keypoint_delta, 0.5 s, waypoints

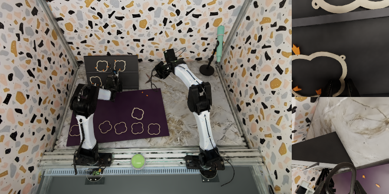R 46 787 739, -57 71 41, 53 70 -48, 39. L -228 878 725, -1 56 83, 100 7 -3, 19. Camera 928, -2 82 57, 100 2 0

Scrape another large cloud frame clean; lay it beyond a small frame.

R500500500521527481479473519 L503492491482497502520500500
